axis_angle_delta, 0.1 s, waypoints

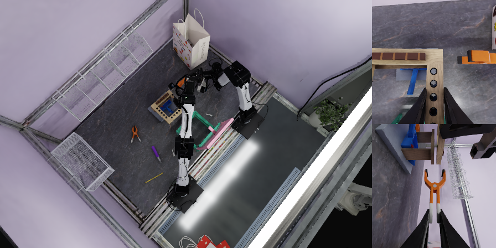R 434 -239 113, 64 77 0, 1 -1 100, 17. L 382 -77 137, 54 -2 -84, -6 -100 -1, 28. Camera -11 290 1498, 18 -20 -96, -74 -67 0

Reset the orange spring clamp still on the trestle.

right position: -0.1 0.0 0.0; rotation: -0.63 -0.65 0.43 0.4; gripper: 0.0
left position: 0.0 0.1 0.1; rotation: -0.25 -0.81 0.53 2.1; gripper: 0.0
